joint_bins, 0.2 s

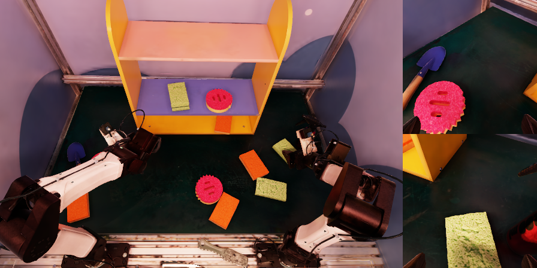R joints -28 93 37 11 -37 -37, 368 -398 74, 79 24 -57, 35 -93 9, 94. L joints -30 84 49 -31 -56 -62, 325 277 148, 61 60 -51, 70 -71 0, 96. Camera -104 -4 857, 57 -2 -82, 0 -100 3

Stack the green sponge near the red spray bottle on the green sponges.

111 135 129 127 113 119 246 129 130 110 149 125 125 251
